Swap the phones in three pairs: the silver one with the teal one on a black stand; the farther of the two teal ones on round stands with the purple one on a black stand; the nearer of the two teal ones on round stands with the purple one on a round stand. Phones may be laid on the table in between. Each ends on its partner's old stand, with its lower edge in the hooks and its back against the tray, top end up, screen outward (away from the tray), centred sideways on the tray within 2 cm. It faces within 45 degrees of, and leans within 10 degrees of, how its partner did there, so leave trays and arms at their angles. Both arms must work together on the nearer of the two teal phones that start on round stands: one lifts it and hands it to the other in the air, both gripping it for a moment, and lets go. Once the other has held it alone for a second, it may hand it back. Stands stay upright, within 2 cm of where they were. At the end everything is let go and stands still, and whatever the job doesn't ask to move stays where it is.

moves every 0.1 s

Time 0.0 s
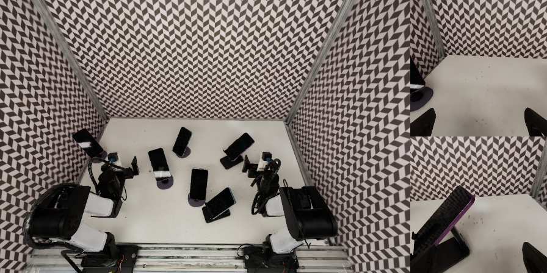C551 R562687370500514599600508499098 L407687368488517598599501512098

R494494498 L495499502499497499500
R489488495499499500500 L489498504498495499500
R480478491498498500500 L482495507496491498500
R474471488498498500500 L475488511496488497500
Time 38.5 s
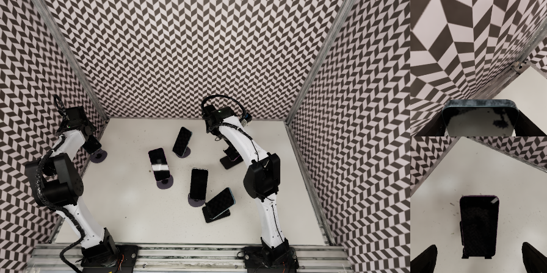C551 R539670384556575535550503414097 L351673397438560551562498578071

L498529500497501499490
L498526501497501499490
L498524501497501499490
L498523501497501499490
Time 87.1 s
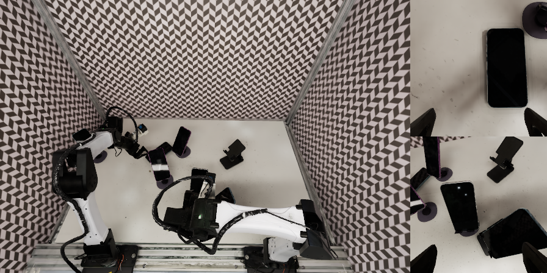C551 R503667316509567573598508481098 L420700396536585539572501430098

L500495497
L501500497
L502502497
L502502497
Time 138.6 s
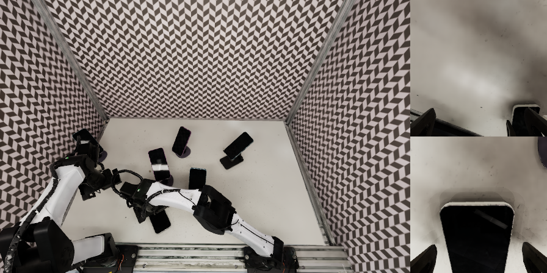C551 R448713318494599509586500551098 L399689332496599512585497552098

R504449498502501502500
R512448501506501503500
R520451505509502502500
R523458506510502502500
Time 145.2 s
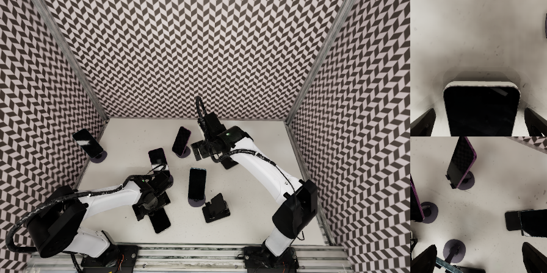C551 R504661364478584549591501541098 L444716321493599509585501553098

L500502503
L500502502
L500502502
hold
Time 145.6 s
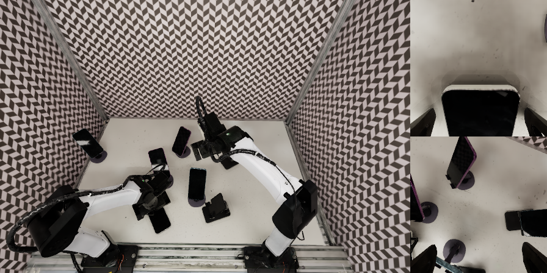C551 R504661364478584549591501541098 L444716322493599510585501552098

hold
hold
hold
hold
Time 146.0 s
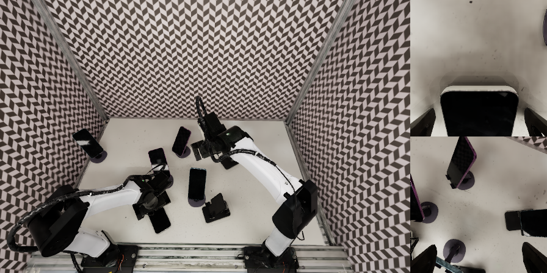C551 R504661364478584549591501541098 L444717322493599510585500552098

L500500499500499500462
L500500499500499500462
L501500500500499499480
L501499500500500499490
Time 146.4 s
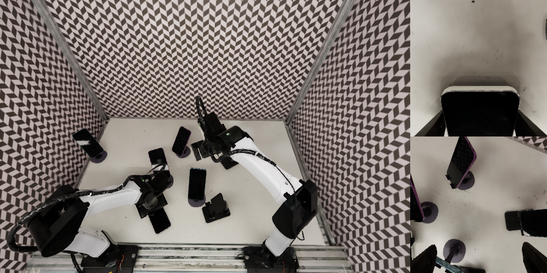C551 R504661364478584549591501541098 L444717322493599510585501552071

L501499500500500499490
L501500500500500499490
L502493501
L503486502501500498490
L504476502
L504466501
L507461503502502498490
L509463501503504498490
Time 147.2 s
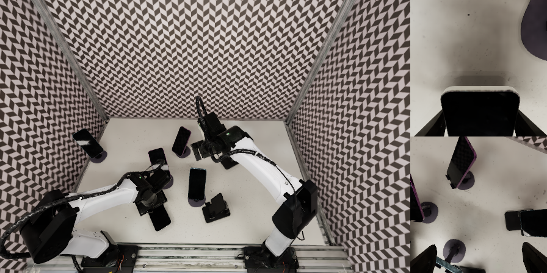C551 R504661364478584549591501541098 L445709323495599512585498552071

L515467499504509498490
L521468498507514498490
L528467501510518497490
L531466505513521496490
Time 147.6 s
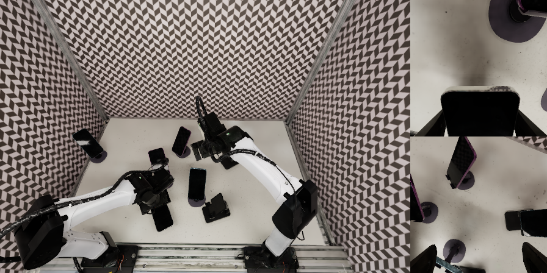C551 R504661364478584549591501541098 L452702322500599517591493540071

L532466509515522496490
L533466510516522495490
L535467510517522495490
L538467511518523494490
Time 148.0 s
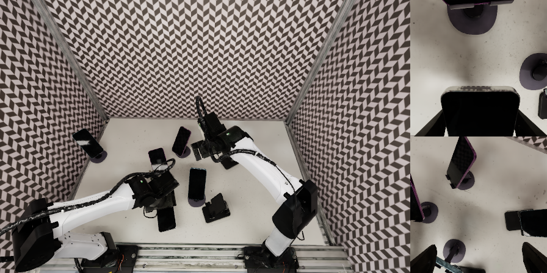C551 R504661364478584549591500541098 L460697322508597525597488519071

L540466511519523493490
L541466512520523491490
L542465511521523490490
L544464510521523490490
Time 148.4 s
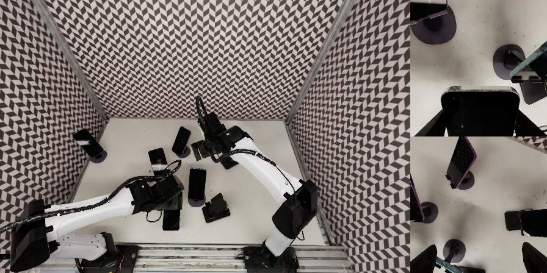C551 R504661364478584549591500541098 L468693322517593532598483497071

L544466509521523490490
L544467508521522490490
L545466507521522489490
L545466505522522489490
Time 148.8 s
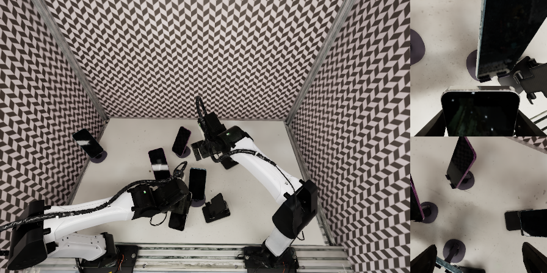C551 R504661364478584549591500541098 L480688321532586539593479469071

L544467505521523489490
L544467505521523489490
L545466505521523489490
L547466503520524488490
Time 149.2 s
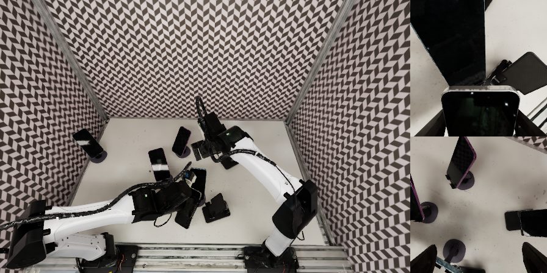C551 R504661364478584549591500541098 L489684322546578543583481447071

L549467501519525488490
L549466501519525488490
L550465500519526488490
L552461499519526487490
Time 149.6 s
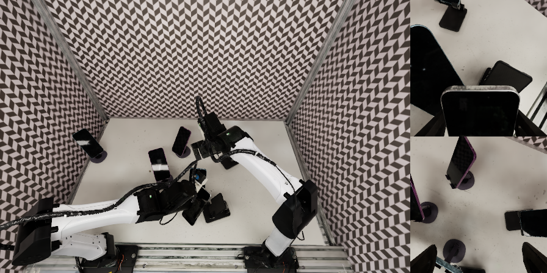C551 R504661364478584549591500541098 L498682322557571541568486428071

L552458499519525486490
L550454500517523485490
L546452501516521485490
L541453501515518485490
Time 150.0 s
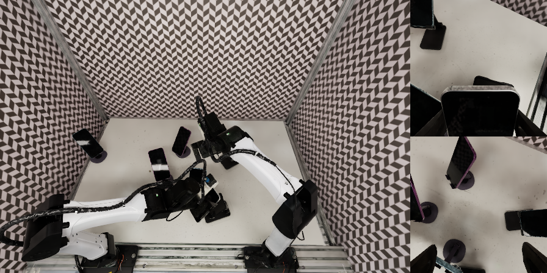C551 R504661364478584549591500541098 L506680321566566536554492416071

L537457501513516486490
L532461501512514487490
L530462502510512488490
L528462503510510488490
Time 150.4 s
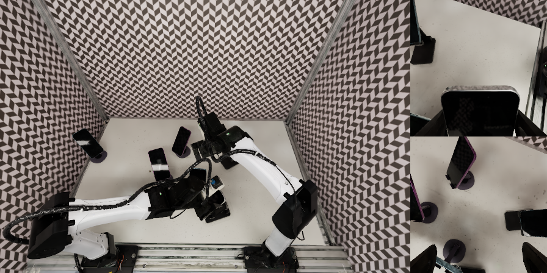C551 R504661364478584549591500541098 L512677320572563530541496409071

L527462503509510488490
L527464503509510488490
L525465503509509488490
L522466504508506488490
